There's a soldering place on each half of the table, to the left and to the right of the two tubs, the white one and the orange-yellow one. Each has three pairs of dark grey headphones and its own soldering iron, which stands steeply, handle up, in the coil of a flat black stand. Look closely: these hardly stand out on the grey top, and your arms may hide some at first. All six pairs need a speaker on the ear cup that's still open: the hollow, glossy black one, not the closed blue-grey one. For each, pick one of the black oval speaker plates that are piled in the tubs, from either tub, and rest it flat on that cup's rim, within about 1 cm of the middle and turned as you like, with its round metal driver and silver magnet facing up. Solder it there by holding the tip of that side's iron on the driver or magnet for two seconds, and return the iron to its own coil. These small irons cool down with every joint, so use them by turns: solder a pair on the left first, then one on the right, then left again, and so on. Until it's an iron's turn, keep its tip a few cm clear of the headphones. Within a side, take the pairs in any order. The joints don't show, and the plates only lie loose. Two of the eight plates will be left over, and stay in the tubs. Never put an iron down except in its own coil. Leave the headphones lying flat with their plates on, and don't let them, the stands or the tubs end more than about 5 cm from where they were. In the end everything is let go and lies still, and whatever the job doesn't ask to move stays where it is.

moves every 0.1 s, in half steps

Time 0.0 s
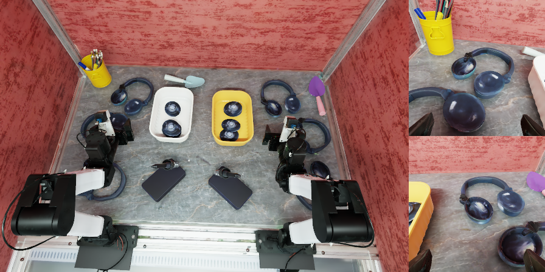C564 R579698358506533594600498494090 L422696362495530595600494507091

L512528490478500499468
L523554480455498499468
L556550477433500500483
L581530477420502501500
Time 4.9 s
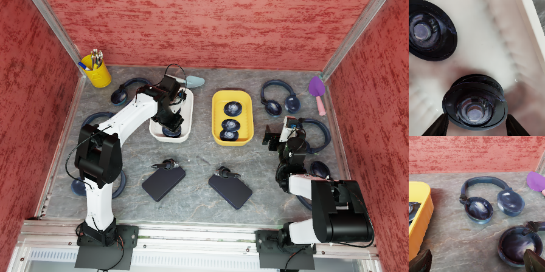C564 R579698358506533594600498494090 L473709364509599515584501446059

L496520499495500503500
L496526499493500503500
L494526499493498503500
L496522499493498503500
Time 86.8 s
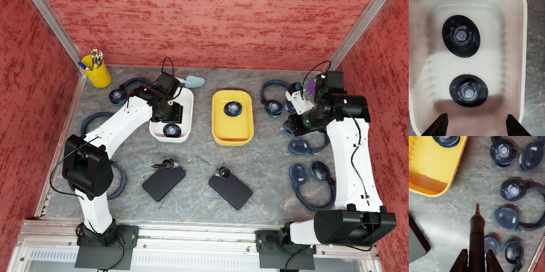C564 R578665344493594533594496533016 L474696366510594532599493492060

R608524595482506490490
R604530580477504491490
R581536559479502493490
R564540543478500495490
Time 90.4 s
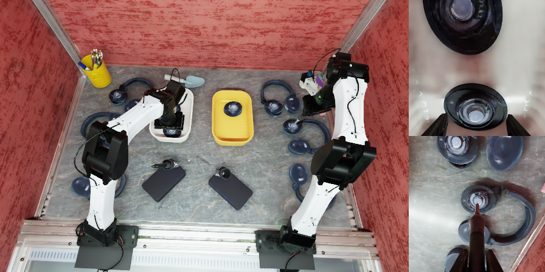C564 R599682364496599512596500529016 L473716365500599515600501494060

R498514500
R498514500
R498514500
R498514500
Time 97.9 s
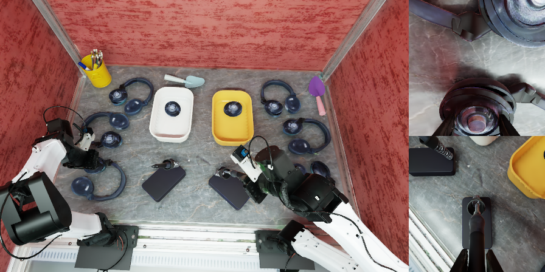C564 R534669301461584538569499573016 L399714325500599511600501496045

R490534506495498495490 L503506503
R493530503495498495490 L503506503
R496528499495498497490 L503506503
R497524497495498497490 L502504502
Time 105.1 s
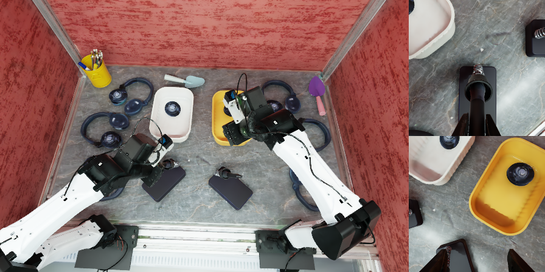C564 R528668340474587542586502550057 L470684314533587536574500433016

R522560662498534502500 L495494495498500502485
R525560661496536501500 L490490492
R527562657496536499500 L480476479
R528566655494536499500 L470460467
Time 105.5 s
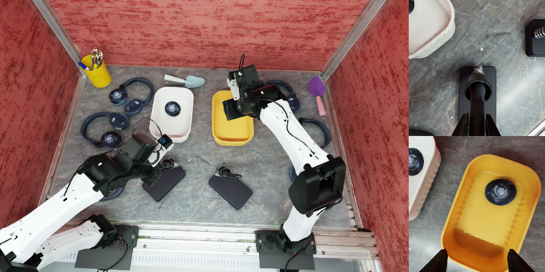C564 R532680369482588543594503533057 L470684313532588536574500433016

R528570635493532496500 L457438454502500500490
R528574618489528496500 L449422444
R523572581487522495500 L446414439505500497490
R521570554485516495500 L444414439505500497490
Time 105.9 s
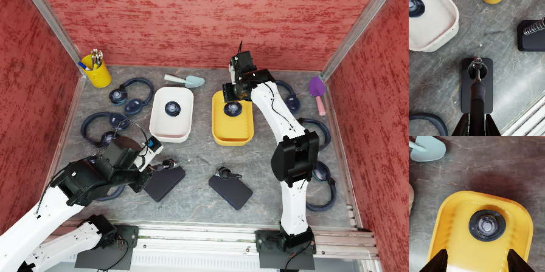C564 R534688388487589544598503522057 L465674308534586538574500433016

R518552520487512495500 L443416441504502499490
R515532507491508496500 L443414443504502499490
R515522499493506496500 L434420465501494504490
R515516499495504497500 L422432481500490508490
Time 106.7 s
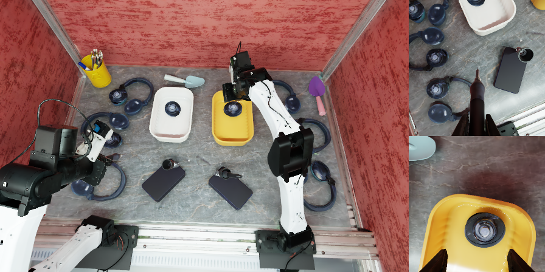C564 R535693390490590542598503519057 L434656310514587547591507460016

R510516500495504497500 L365544549482468519490
R506514499 L364548542480470516490
R500508498 L375554537477476509490
L386556535476480505490
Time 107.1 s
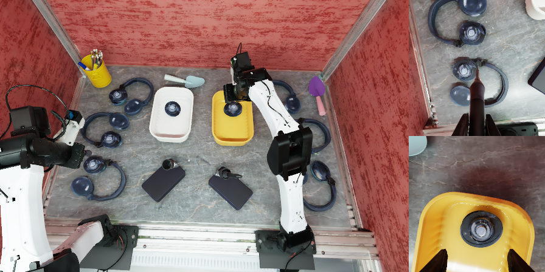C564 R536695390491591540599502517057 L413664317498593536598509481016

L414554529477488501490
L438552523478494499490
L468540516482500498490
R498496502 L483528511486502497490
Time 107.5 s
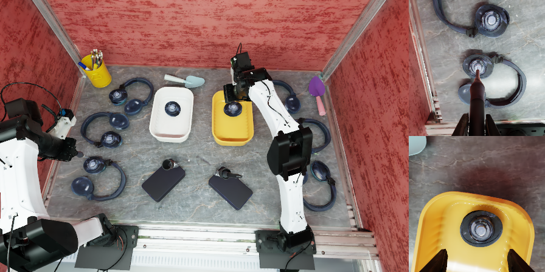C564 R536695390492591540599502517057 L401674321498598521599505487016

L495512503492502498490
hold
L498494498
L499492496
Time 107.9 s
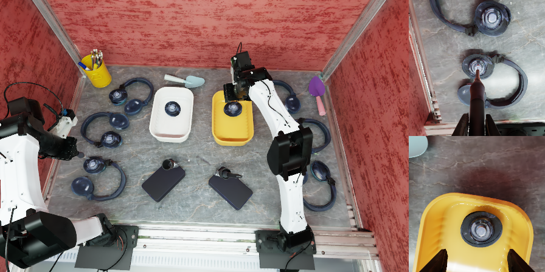C564 R536694390491591540599502517057 L400677322499598518599504487016

L499492496
L498492498
L501494496
L501496496
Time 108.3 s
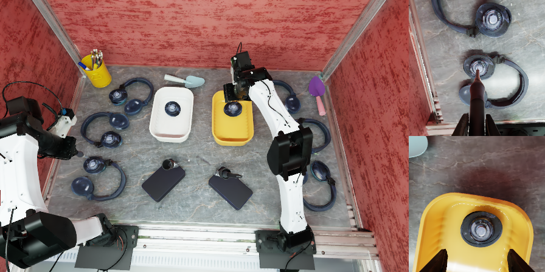C564 R536694390491591540599502517057 L400676323498598519599504487016

L501498496
L501498496
hold
hold
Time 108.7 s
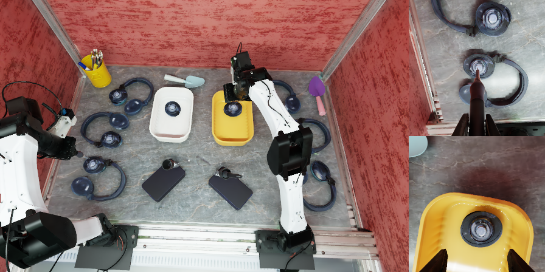C564 R536695390491591540599502517057 L400676322498598519599504486016

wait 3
R502512500498500500500 L500504502
R502524500494500499500 L500508502498500498490
R502548500488498497500 L498516502495500497490
R502568500484498497500 L498524502491500496490
R504576499482498496500 L499532504487500493490
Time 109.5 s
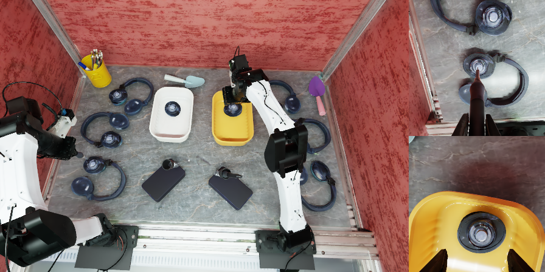C564 R536703391493594535599501517057 L399677322499599516599503486016

R505574497482500496500 L499536504485500493490
R504550499488500497500 L499538504485500493490
R504528499494500499500 L500536502485500493490
R504508499 L500532502487500493490
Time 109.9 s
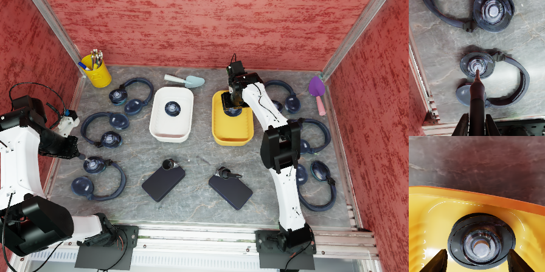C564 R536712390495596528599500517057 L399681323502599510599499486016

R504498501 L500530502489500496490
R504498501 L500522502493500496490
R504498501 L500516500495500497490
R504498501 L500516502495500497490
R504498501 L500516502495500497490
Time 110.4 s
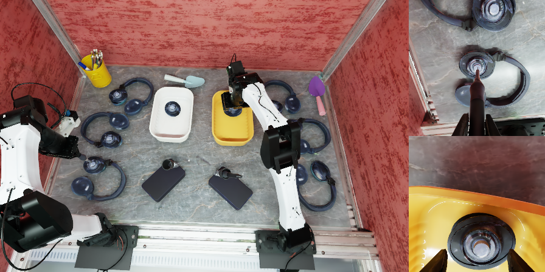C564 R536712390495596528599500516057 L399682323503600508599498487016

R504496501 L500516500495500497490
L502516500
L500516500
L502516500
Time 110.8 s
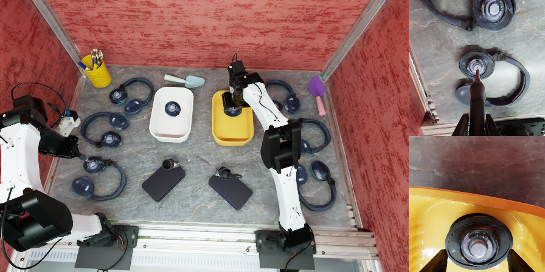C564 R537712390495596528599500516057 L399683324503600508599498487016

L502516498
L503516497
R498496500 L503516497
R498496500 L503516497
R498496500 L503516497
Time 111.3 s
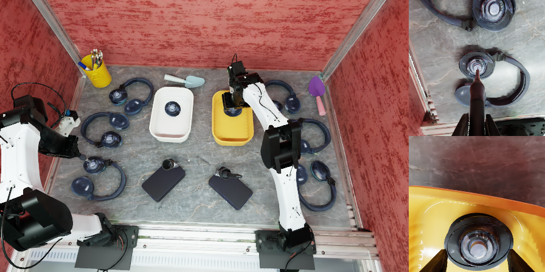C564 R537713390495596528599500516057 L399683324503600508599498487016

R498494500 L503516497
R498492502 L503516497
R498490502 L503516497
R498492502 L503516497
R498494502 L503516497
R498498502500498500500 L503516497
R500506500 L503516497
R500516498496500499500 L503516497
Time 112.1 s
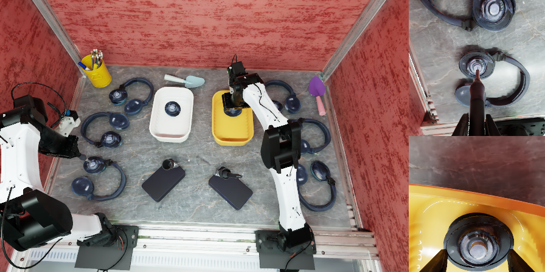C564 R537713390495596528599500517057 L399683324503600508599498487016

R500526498 L503516497
R501534496492500498500 L503516497
R503538495490500498500 L503516497
R503542495490500498500 L503516497
R503542495490500498500 L503508495498500500490
R503540495490500498500 L504500493502500500490
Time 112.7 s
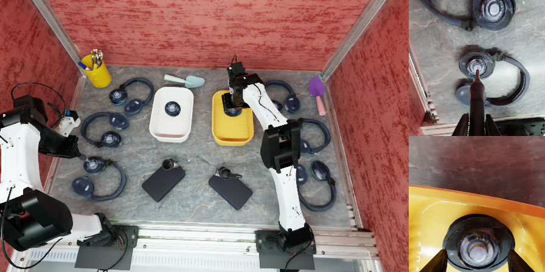C564 R537714390495596527599500517058 L399683324503600508599498487016

R503538495490500498500 L507480487511500504490
R503536495492500498500 L510458482521500509490
R503534495492500498500 L516430473532500515490
R503532495492500498500 L518406471541500517490
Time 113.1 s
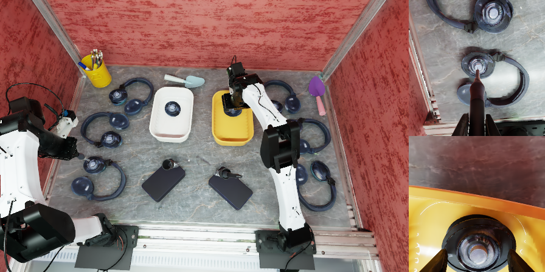C564 R537715390496596527599500517058 L400677322499598517599503487016

R503532495492500498467 L539404472542506513490
R503524495494500499467 L559410474538510506490
R502522492494500499481 L596420484531520497490
R502520492494500499482 L624422496529528488490
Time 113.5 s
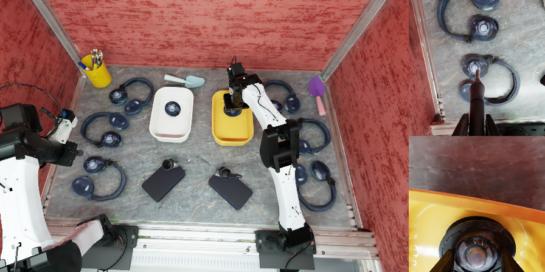C564 R537715390496596526599500517043 L409664318496594534597511480016

R500502490496500499482 L646426495529536480490
R499482485500502500490 L656430489528538475490
R496442483506502501490 L655442466526536473490
R492404478509502504490 L650450449527536471490
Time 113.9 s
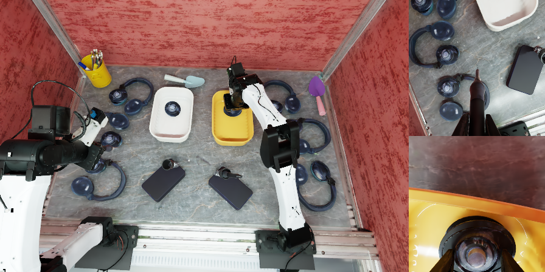C564 R537715390495596527599500517043 L430657317511590542591508459016

R495360474517500506490 L636462431525532471490
R494318478528500510490 L625478425523530470490
R511310470534500512490 L602498442518522475490
R527324459534500512490 L585508465514516481490
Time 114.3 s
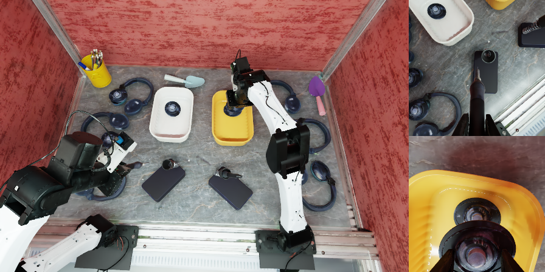C564 R539700385494595531598501517043 L454656301535584542575502434016

R564376432525500507490 L556514498511504486490
R591418421518498504490 L537516516508498490490
R616448408512498503490 L522510521508494491490
R620456407512498501490 L517502518508494493490
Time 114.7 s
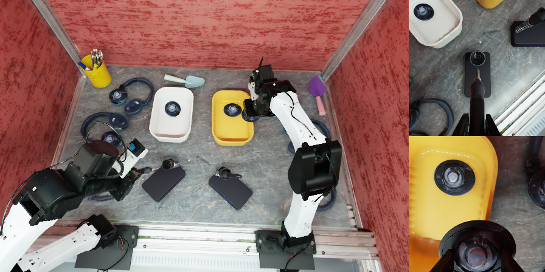C564 R555694368494596529599502515043 L458661301536584540574501432016

R615456402514494501490 L512494513508496491490
R611456401514492501490 L508488510508496491490
R609460401514490501490 L507488508508498491490
R611466401513490499490 L507486508508498491490
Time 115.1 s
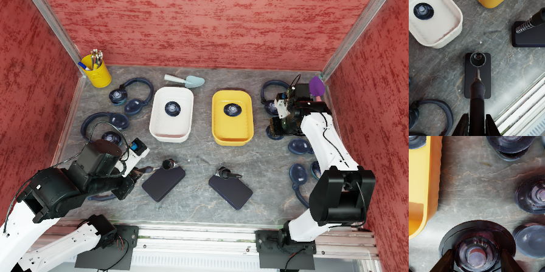C564 R576694349494596526599503513043 L459661301536584540574501433016

R610472399511488498490 L507486506508498491490
R608476397509488498490 L507486506508498491490
R607478392507486497490 L507490506508498493490
R606482388505486497490 L503492505505498495490
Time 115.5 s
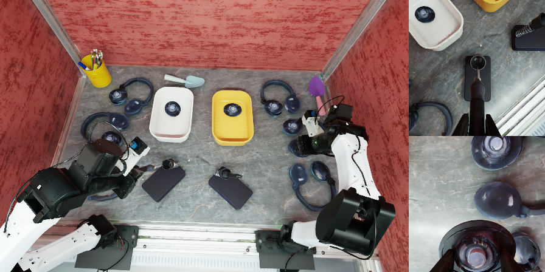C564 R595694335494596526599504511043 L460661302537583542574501433016

R601488393505486495490 L502494502
R598492398505486495490 L500494500
R577498416505488495490
R561502435505490495490
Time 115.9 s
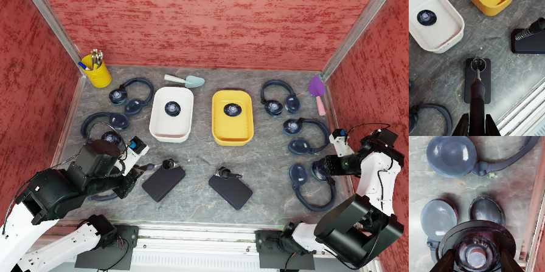C564 R616696316495597525600503508043 L460660303538582543575500434016

R529506461505490497490
R507508479504492499490
R495504493506494499490
R492496500507496497490
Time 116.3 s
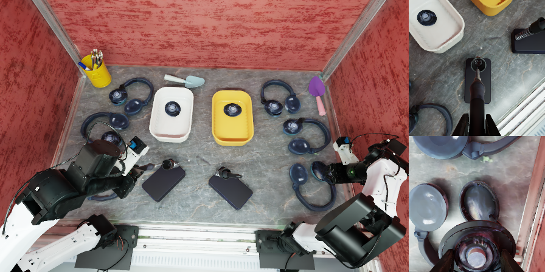C564 R619699312494597524599504510043 L460660303538582543575501434016

R495490503509498498490
R495486505509498498490
R495486503507498497490
R495486503507498497490
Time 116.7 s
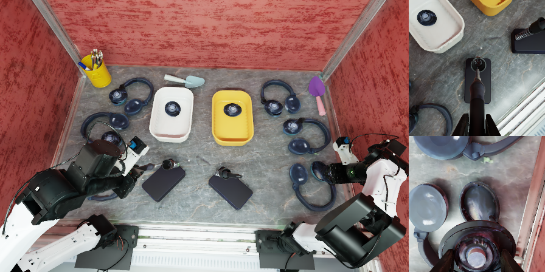C564 R619699312494597524599504511043 L460660303538582543575501434016

R495488503507498497490
R496488501507500497490
R498488502
R500492502
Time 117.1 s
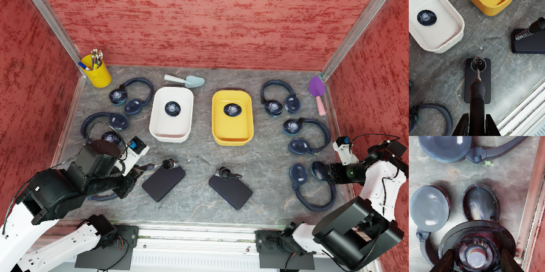C564 R618698312494596527599503512043 L460660303538582543575501434016

hold
hold
hold
R509506514505500495490 L503504503
R518512529510502490490 L505506505
